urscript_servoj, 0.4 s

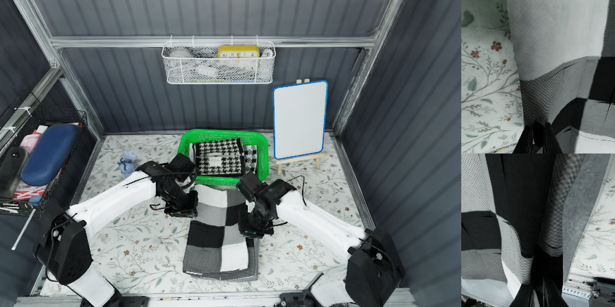R joints 38 81 62 -62 -14 43, 180 -104 131, -5 29 -96, -6 -96 -29, 9. L joints -36 96 77 -61 15 -34, 252 69 130, -2 -32 -95, -4 -95 32, 9. Camera -122 -53 895, 64 -1 -77, -2 -100 -1
servoj([0.6672, 1.4108, 1.0874, -1.0841, -0.2478, 0.7515]) # right
rq_move(230) # right
servoj([-0.6231, 1.6836, 1.3480, -1.0660, 0.2585, -0.5969]) # left
rq_move(230) # left

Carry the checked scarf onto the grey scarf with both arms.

servoj([0.6281, 1.3899, 0.9255, -0.9450, -0.1954, 0.6825]) # right
rq_move(255) # right
servoj([-0.6695, 1.7698, 1.2813, -0.9368, 0.1918, -0.6593]) # left
rq_move(255) # left
